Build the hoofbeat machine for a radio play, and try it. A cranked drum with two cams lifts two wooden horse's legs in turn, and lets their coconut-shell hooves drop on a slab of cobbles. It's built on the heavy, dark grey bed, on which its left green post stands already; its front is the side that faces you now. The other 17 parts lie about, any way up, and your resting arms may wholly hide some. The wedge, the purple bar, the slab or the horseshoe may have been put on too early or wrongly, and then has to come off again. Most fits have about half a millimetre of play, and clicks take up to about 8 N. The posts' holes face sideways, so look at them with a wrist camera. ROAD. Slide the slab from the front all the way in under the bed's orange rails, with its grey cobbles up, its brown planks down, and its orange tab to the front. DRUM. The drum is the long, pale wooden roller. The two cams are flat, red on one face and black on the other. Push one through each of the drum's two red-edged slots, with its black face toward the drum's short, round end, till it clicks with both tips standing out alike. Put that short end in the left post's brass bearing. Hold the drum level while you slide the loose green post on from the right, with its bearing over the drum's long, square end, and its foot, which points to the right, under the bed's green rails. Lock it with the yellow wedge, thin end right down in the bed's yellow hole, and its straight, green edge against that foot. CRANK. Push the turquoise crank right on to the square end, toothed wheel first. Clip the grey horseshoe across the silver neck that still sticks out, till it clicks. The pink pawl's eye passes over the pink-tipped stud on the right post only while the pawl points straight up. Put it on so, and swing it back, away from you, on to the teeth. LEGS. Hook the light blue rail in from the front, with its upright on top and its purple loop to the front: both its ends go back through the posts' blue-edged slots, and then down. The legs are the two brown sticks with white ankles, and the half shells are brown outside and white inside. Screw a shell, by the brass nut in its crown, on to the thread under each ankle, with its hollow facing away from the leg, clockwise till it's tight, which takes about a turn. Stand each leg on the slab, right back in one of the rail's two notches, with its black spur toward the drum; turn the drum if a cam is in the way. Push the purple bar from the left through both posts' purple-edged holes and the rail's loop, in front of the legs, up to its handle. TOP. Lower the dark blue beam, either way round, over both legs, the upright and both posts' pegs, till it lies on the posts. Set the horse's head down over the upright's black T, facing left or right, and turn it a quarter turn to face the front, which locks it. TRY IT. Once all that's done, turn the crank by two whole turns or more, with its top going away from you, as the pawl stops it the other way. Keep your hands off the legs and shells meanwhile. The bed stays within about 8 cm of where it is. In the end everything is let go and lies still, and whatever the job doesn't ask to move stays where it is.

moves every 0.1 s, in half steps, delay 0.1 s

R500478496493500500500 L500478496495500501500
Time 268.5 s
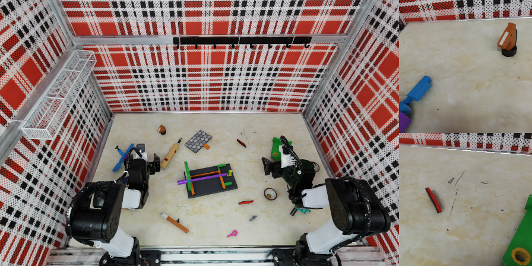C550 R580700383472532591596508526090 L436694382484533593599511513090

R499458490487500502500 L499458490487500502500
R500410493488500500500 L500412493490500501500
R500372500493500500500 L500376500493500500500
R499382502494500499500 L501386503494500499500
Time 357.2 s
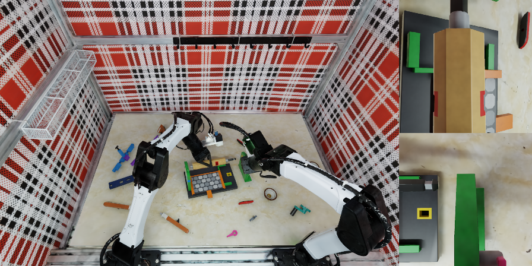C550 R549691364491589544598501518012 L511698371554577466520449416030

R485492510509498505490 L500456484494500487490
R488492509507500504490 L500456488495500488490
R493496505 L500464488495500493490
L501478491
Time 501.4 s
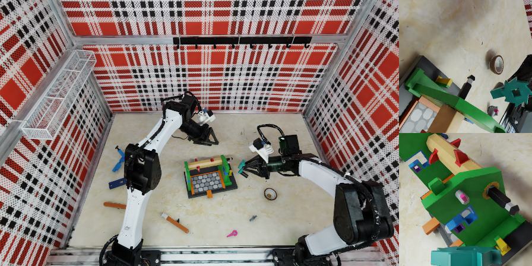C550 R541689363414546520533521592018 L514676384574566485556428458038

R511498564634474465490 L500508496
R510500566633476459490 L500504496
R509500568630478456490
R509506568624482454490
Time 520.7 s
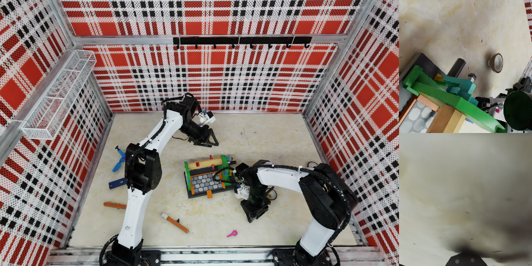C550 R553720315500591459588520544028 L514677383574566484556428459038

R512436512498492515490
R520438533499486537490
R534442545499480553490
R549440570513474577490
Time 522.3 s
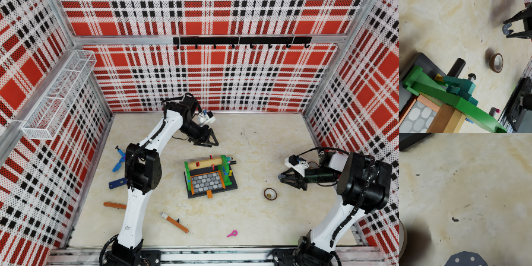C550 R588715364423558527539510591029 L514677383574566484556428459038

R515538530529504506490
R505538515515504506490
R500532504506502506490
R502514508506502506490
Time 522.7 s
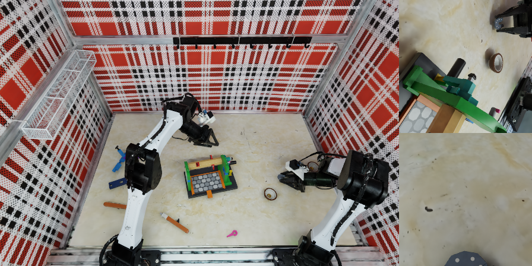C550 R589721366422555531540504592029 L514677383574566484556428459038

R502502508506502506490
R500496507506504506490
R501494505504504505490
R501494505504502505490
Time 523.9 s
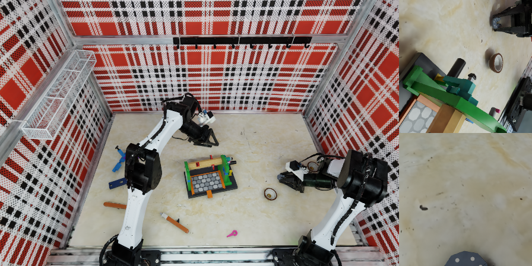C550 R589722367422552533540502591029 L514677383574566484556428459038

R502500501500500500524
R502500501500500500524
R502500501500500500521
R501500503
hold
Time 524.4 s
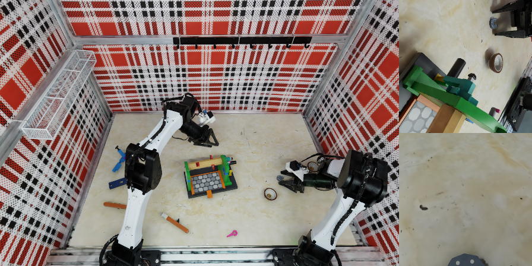C550 R589722367422552533541503591051 L514677383574566484556428459038

hold
R517486487499498502500
R532474473496498502500
R538468467491496499500
R531470463483492497500
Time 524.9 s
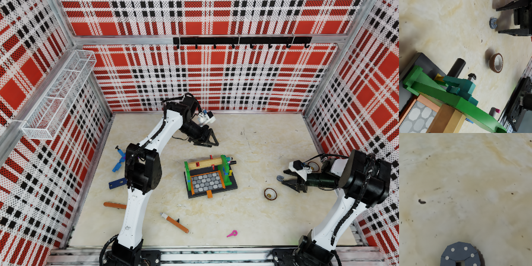C550 R594719366422552535542502591051 L514677383574566484556428459038

R507482465469484486506
R489492468453478477506
R478496466435474457500
R475492467420472439500
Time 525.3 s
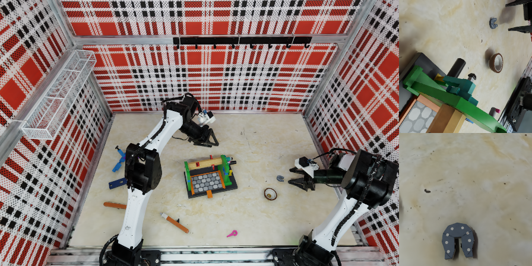C550 R596716365424561523536510593056 L514677383574566484556428459038

R481484468417476419500
R492474470422482403500
R502468473438490392500
R510462478453494382500
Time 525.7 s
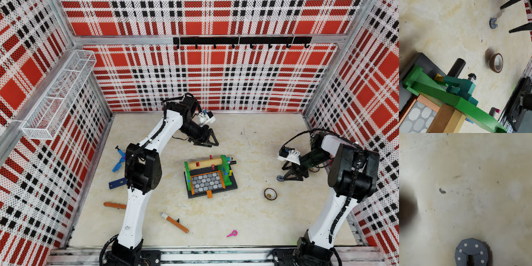C550 R591715366447584492528527592056 L514677383574566484556428459038

R515458486474498378500
R519450495493500378500
R521450500508502391500
R523448509520502407500
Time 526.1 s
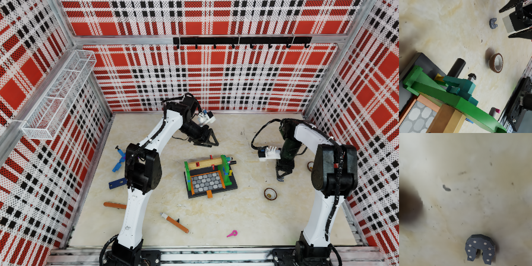C550 R586711365502597477534521592056 L514677383574566484556428459038

R528458512524502428500
R527466513525502445500
R531486507518502464500
R532504498513500478500
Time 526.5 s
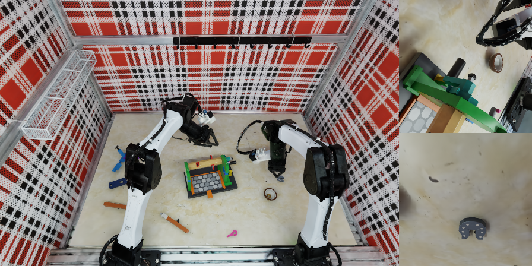C550 R587708367526595483537506593057 L514677383574566484556428459038

R530502497509500484500
R523492500510498487500
R518482508512498488500
R520480505510498487500
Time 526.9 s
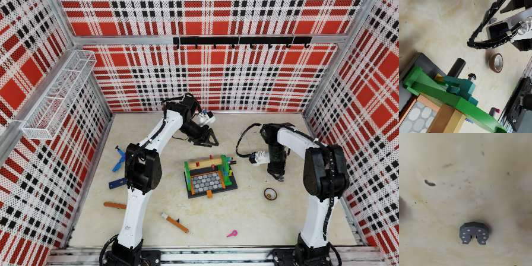C550 R588711366527595483537506593057 L514677383574566484556428459038

R520480502508498486500
R520480502508498486500
R518482501507498488500
R513488501505498491500
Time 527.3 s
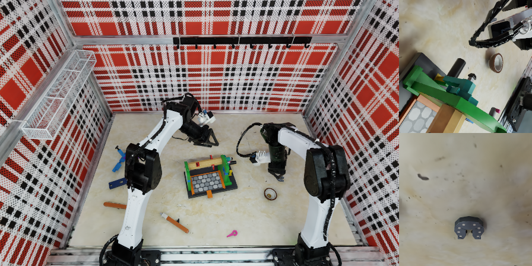C550 R589710366529594485537503593057 L514677383574566484556428459038

R507496500
hold
hold
hold
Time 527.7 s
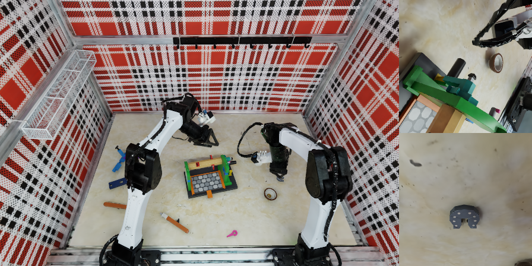C550 R591708366533594487536500593057 L514677383574566484556428459038

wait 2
R503520502502498501500
R507538504503496502500
R512552503
R515554506503494502500
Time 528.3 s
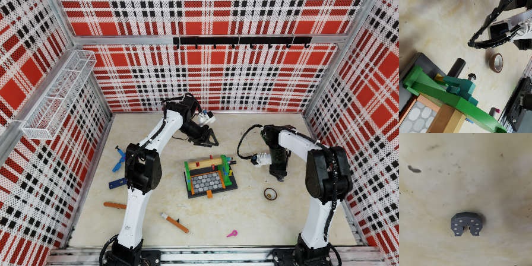C550 R591713365533594487536500593057 L514677383574566484556428459038

R516548509503496502500
R512544507
R510540503500496500500
R511540497496496500500
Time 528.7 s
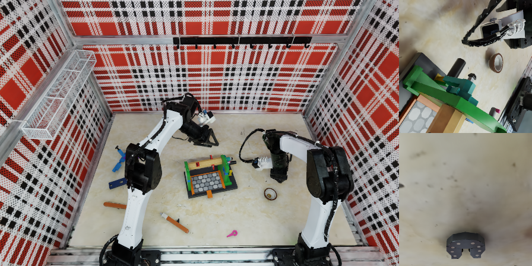C550 R593718365532594489536498593057 L514677383574566484556428459038

R508532498496496500492
R507526500494498499492
R504522498494498499495
R504520498494498499500
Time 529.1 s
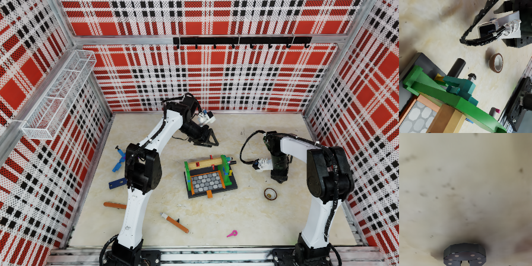C550 R594720365532594490535498593049 L514677383574566484556428459038

R504518498494498499500
R502518497494498499500
R502516497494498499500
R501508498
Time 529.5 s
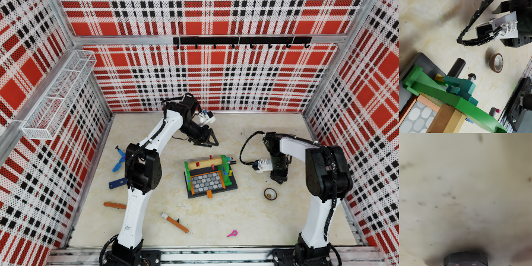C550 R594722365533594489535499594049 L514677383574566484556428459038

hold
hold
hold
R501498503500500500460
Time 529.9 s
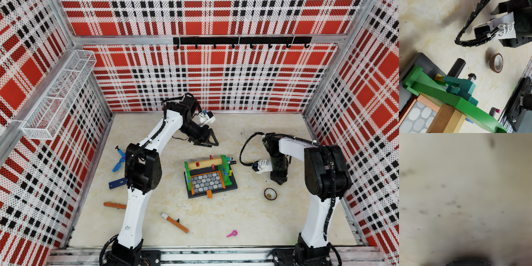C550 R594723364533594488534500594049 L514677383574566484556428459038

R501498503502500501460
R501498503502500501469
R499498502502500501471
R499500502500500500471
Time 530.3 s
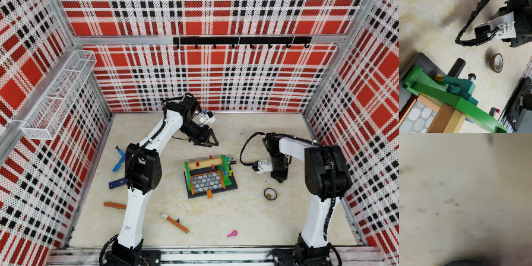C550 R595723364533594488534500594029 L514677383574566484556428459038

R499498502500500500471
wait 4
R498474496499500502490 L492494509498486487500
R496450491496498502490 L484488516498474476500
R480438491491496516490 L473478514492464465500
R462430489491492527490 L466450526498458455500
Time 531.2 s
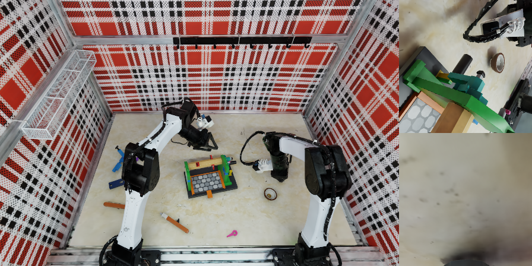C550 R594720364533593486534502594029 L512683381577563485557423471038

R423416492488486556490 L466442526503464460500
R392406490485482581490 L471452518501474466500
R362390498487476606490 L487460514502486476500
R345382500489472618490 L498468508503494483500
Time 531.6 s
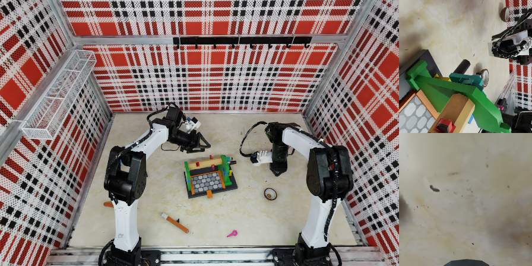C550 R584710367510598484526512596029 L506680382585552497551416482038

R336386499494470626490 L502468508507498488500
R331396501499470629490 L501468505508500491500
R331414503502470631490 L499472502508500491500
R333418509508472630490 L499472502507500492500
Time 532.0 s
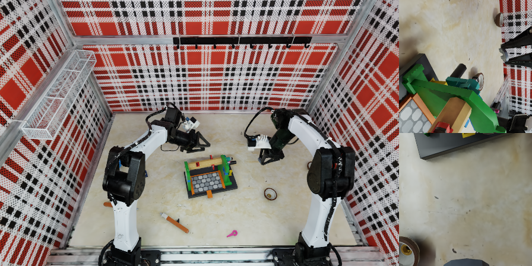C550 R561695372459590484502519598029 L506680383587550498549414483038

R347422517513478624490 L497476501506500494500
R358422521519486618490 L499480502505500496500
R383434522520490597490 L497490501
R403448515516494579490
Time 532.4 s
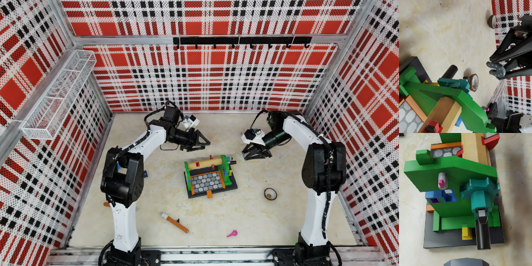C550 R540688374422559481484510598029 L506676383588547500546413481038

R435478508509496556490
R457504503503498539490 L500504500
R473520498498500527490
R482530494494500518490 L500504500
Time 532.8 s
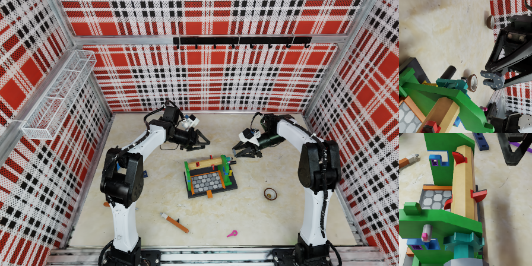C550 R531686376411542482480500598029 L506676383588547500546413481038

R483518493494500515490
R484504495495500513490
R485494494496500514490
R485490494495500513490
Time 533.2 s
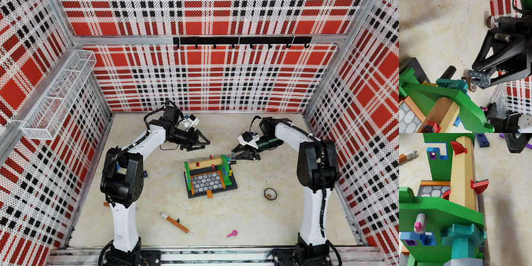C550 R531690376411541482480500598029 L506676383588547500546413481038

R484490491495500513490
R484490491494500515490
R486492492495500513490
R491490495495500509490
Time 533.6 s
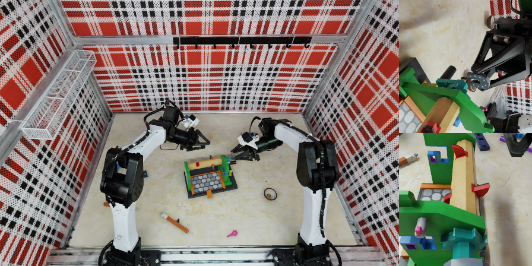C550 R530690376410539481480500598029 L506676383588547500546413481038

R496494500497502505490
hold
hold
hold
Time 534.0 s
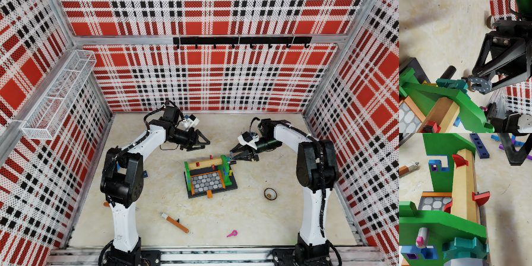C550 R529689375408535481480501598029 L506676383588547500546413481038

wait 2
R504504500
R508510502
R508514502
R506518501
R506516501
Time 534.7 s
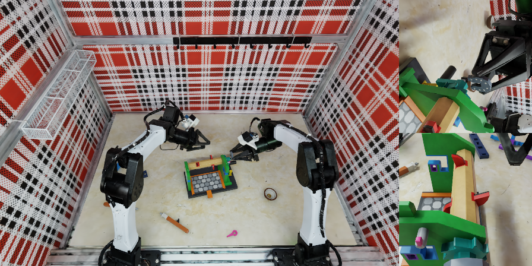C550 R529689375408535481481501598029 L506676383588547500546413481038

R505514503
R507512504
R507510504
R507510504
R507510504
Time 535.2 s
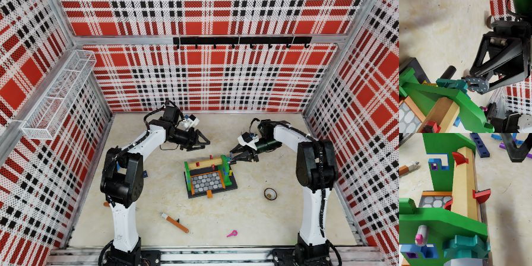C550 R529690375408535481480502598029 L506676383588547500546413481038

R505508503
R502504501
hold
hold
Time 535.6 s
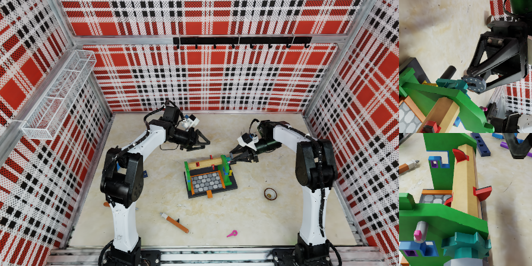C550 R529691375408535481480501598029 L506676383588547500546413481038

hold
R498502499500500500490
R492504498
R495504497
R497502498
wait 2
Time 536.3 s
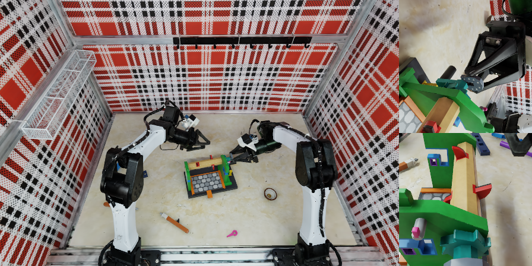C550 R529692375408535481480500598029 L506676383588547500546413481038

hold
hold
hold
hold
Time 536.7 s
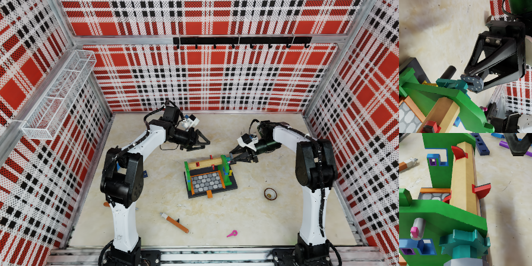C550 R529692376408535481480501598029 L506676383588547500546413481038

hold
R498496499
R498496499
R498496499
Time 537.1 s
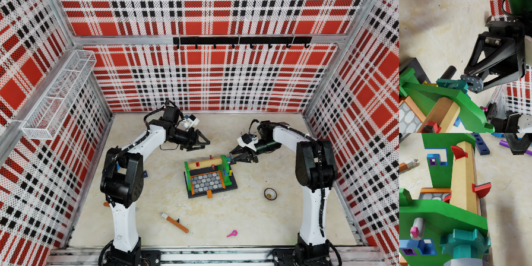C550 R529692375408535481481502598029 L506676383588547500546413481038

R498496499
R498496499
R498494499
R498494499
R498494499
R498494499
R498494499
R500496500
R500496500
R500496500
R500496500
R500496500
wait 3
R500502500
R500504500
R500508500
R500510500
R500510500
R500510500
R500510500
R500510500
R500508500
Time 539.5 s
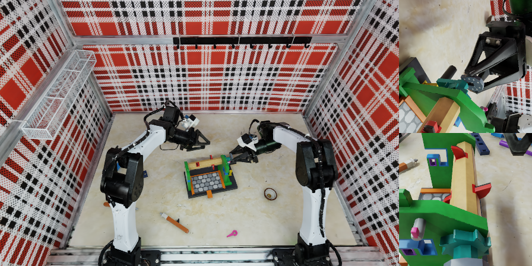C550 R529692375408535481481502598029 L506676383588547500546413481038

R500508500
R500506500
R500506500
R500504500
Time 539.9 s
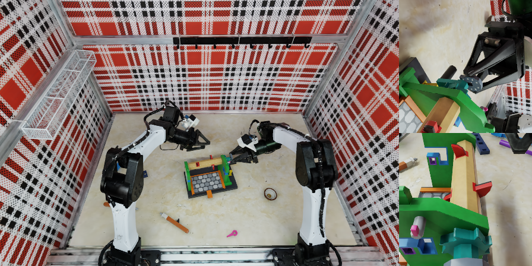C550 R529693375408535482481501598029 L506676383588547500546413481038

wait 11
R500508500
R500512500
R502516501
R502518504
R503522502
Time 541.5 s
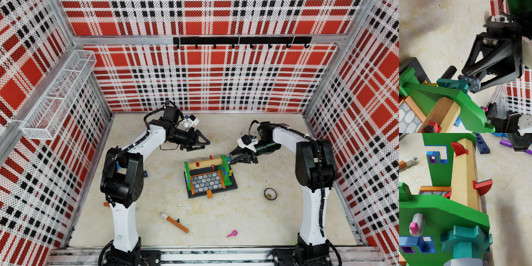C550 R529693375408534481481501598029 L506676383588547500546413481038

R505526503
R507536500500500493490
R509546501498498487490
R509546501499498486490
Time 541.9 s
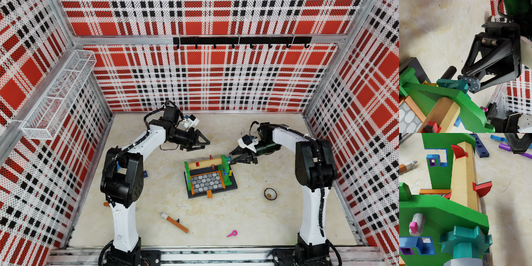C550 R528693375407532482481501598029 L506676383588547500546413481038

R509544501500498484490
R509536501499498486490
R509526501501498487490
R507526500501498487490
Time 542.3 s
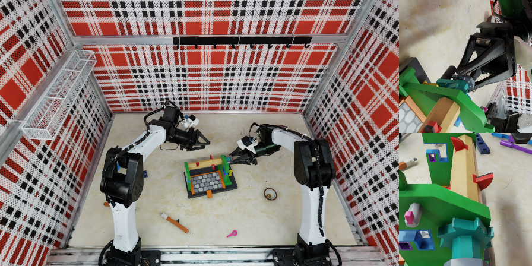C550 R529696375407532481481502598029 L506676383588547500546413481038

R507526500501498487490
R509526501501500487490
R507526500501500487490
R504510500500500496490
R500496500499500502490
R500496500499500502524
R500498500499500502524
R500498500499500502521
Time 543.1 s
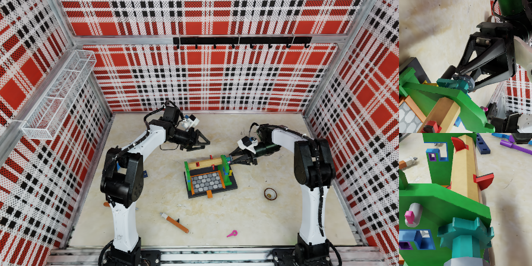C550 R529697375408533481480502598051 L506676383588547500546413481038

R499490502
R499486502
R499484502
R522476501
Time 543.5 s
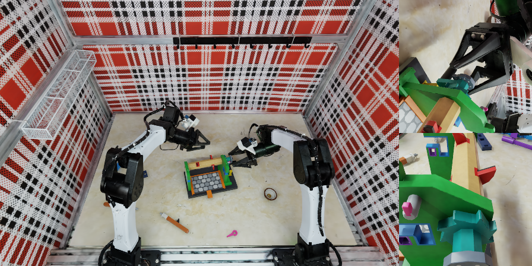C550 R529697375408533480480502598051 L506676383588547500546413481038

R547468502498500503500
R557468510
R562474517499504502500
R541486505
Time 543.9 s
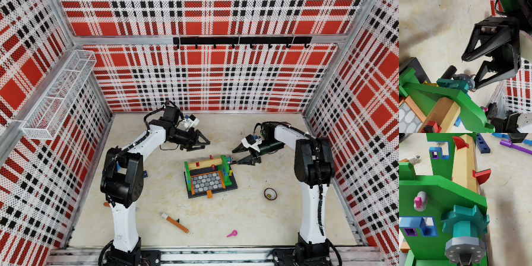C550 R534694377407532481480501598051 L506676383588547500546413481038

R517490494
R504492493
R500494496
R499496497
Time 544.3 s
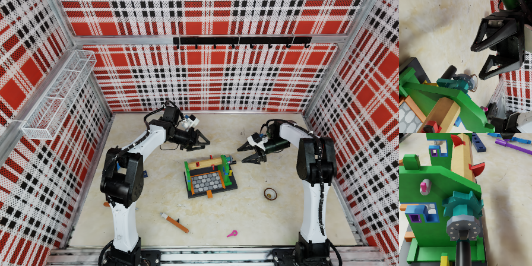C550 R538693378407532482482502598051 L506676383588547500546413481038

R501496498
R500496500
hold
hold
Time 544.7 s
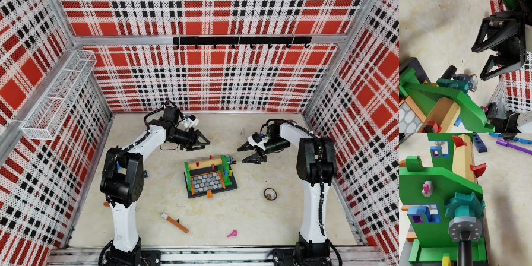C550 R538693377407532482481502598051 L506676383588547500546413481038

hold
hold
L506494471496506511509
L514488441493512524509
L521488408493522540505
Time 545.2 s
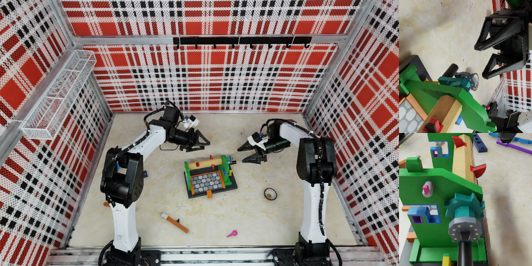C550 R538692377407532482481502598051 L505677382587549498548414483045

L533480385499532550500
L536484363507544560500
L530494350512548567500
L526502348519554571500
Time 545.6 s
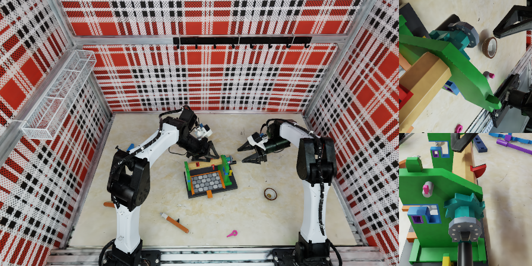C550 R538692377407532482481502598051 L514680364570568481564427474047

L520506354523556571500
L521514364530558568500
L521528373532558568500
L522550379534560569500
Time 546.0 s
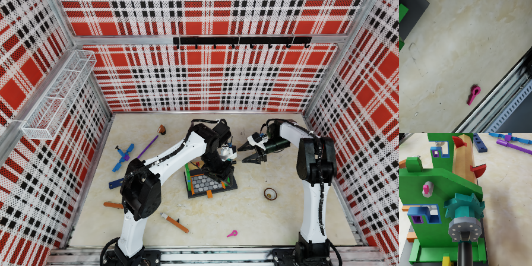C550 R538692377407532482481502598051 L525682338537589472569454444047

L523562386537562568500
L522566399537558559500
L522560411538556550500
L515554439533540535500
